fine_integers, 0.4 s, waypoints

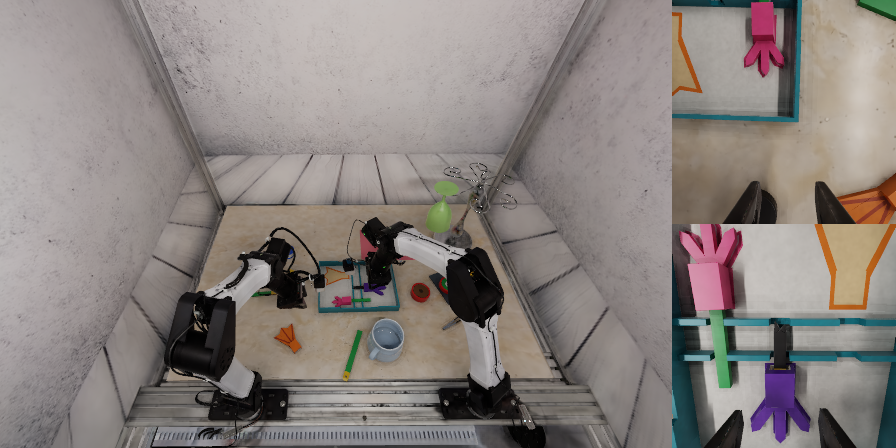R 348 -44 59, -1 21 -98, 100 3 0, 51. L 265 176 78, 4 -43 -90, -100 -7 -1, 33. Camera -144 76 886, 67 0 -74, 0 -100 0
34808,-4419,5923,-20734,-21409,-2233,5080,26525,17617,7752,20467,-19140,4805,3333

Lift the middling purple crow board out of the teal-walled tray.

34631,-4040,3297,-20742,-21388,-2291,5097,26533,17616,7753,20467,-19139,4802,3370
